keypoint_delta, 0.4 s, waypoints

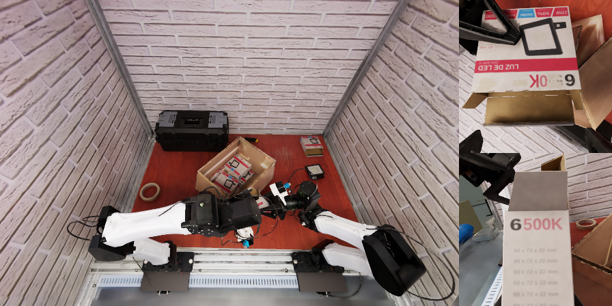R 120 673 282, -99 1 -13, -12 22 97, 37. L 38 594 265, 31 71 64, -82 53 -19, 92. Camera 893, 1 78 63, 100 -2 0

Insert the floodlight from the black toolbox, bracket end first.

R500499500499502504501500495 L498504499481495508487493518
